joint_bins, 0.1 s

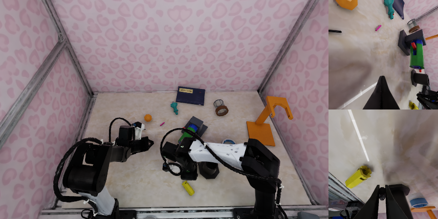R joints 60 113 79 -66 6 -23, 175 -36 45, -1 -19 -98, 99 -12 2, 13. L joints -9 97 33 17 36 -23, 340 149 44, 46 -67 -59, -20 -72 66, 0. Camera -108 85 871, 63 -1 -78, -1 -100 0

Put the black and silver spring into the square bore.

128 131 133 127 131 114 0 129 129 128 128 129 129 0
